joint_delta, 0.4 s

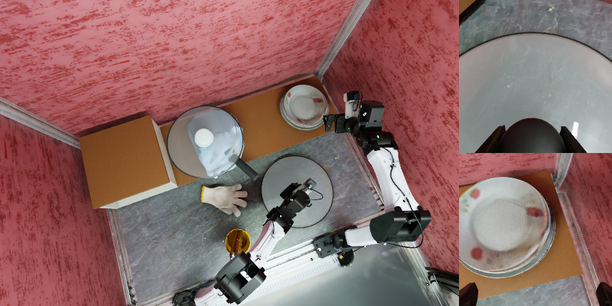R joints -19 100 88 -36 -5 -4, 458 -445 215, 65 -14 -75, -22 -98 0, 99. L joints -64 129 88 1 0 -1, 253 -235 63, 33 -69 -65, -90 -43 0, 48. Camera 250 77 1064, 25 -8 -97, -34 -94 -1

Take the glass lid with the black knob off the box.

R500500500500500500499 L500509497518504503457
